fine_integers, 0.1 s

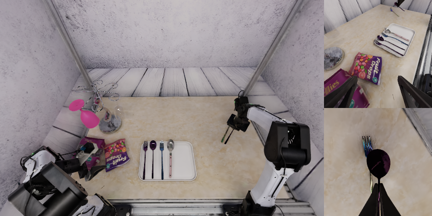R 420 -378 69, 23 -19 -95, -63 -78 0, 4. L 199 355 151, 46 -68 -57, -82 -57 0, 83. Camera -60 63 800, 66 0 -75, 0 -100 -1
42033,-37828,6908,28350,-10058,4315,443,19855,35501,15070,21770,-11419,11312,8349

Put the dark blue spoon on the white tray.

40838,-35418,6889,28576,-9364,4269,0,19847,35481,15056,21757,-11404,11307,8428
